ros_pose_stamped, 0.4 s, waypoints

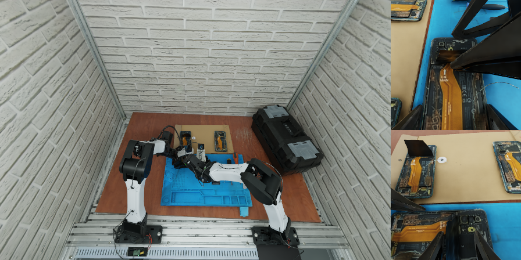R 364 31 48, 78 -2 -63, -1 -100 1, 39. L 375 103 18, 1 -77 -64, -100 -1 0, 78. Camera -123 71 894, 64 -1 -77, 1 -100 2
right_pose: {position: {x: 0.3644, y: 0.0311, z: 0.0475}, orientation: {x: 0.902, y: -0.004, z: 0.431, w: 0.007}}
right_gripper: {position: 0.0395}
left_pose: {position: {x: 0.3750, y: 0.1031, z: 0.0177}, orientation: {x: 0.644, y: -0.638, z: 0.301, w: 0.296}}
left_gripper: {position: 0.0775}

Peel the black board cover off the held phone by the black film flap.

right_pose: {position: {x: 0.3614, y: 0.0295, z: 0.0423}, orientation: {x: 0.903, y: -0.002, z: 0.429, w: 0.007}}
right_gripper: {position: 0.0000}
left_pose: {position: {x: 0.3719, y: 0.1042, z: 0.0131}, orientation: {x: 0.649, y: -0.640, z: 0.291, w: 0.291}}
left_gripper: {position: 0.0365}
